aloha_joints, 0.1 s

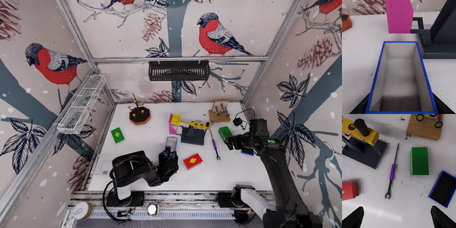R joints -5 58 60 -60 -11 -17, 256 -292 216, 55 16 -82, 27 -96 0, 89. L joints -64 106 23 47 -49 -29, 258 64 40, 92 -14 -38, -15 -99 0, 70. Camera -121 34 899, 64 2 -77, 1 -100 -2
[-1.117, 1.843, 0.394, 0.817, -0.863, -0.513, 0.78, -0.083, 1.016, 1.053, -1.042, -0.197, -0.302, 0.99]

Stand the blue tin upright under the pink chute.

[-1.074, 1.890, 0.430, 0.862, -0.822, -0.469, 0.66, -0.083, 1.016, 1.053, -1.042, -0.197, -0.302, 0.99]
